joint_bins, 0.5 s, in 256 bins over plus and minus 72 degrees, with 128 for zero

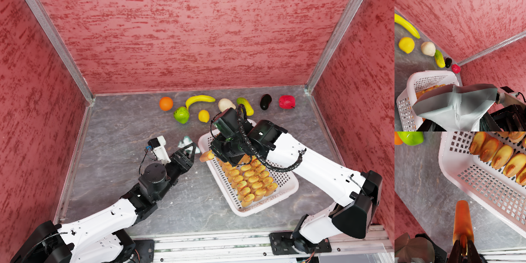R joints 47 88 86 -58 -1 88, 260 -26 217, 32 37 -87, -57 -66 -49, 5. L joints -46 63 24 34 -12 -63, 276 63 224, 82 -56 -8, -21 -44 88, 41. Camera -107 44 890, 56 -1 -83, -5 -100 -2

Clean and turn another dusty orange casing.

132 131 134 125 129 130 0 128 128 128 128 128 128 84
